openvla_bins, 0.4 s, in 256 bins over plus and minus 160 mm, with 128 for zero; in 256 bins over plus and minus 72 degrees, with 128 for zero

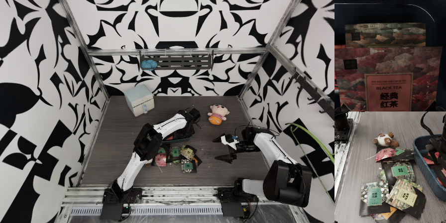R 255 197 739, -91 20 35, 7 -77 63, 86. L 102 145 939, 0 45 89, 99 -14 7, 77. Camera 883, 0 -63 -78

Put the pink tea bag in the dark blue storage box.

128 128 128 128 128 128 255 128 128 128 128 128 128 255
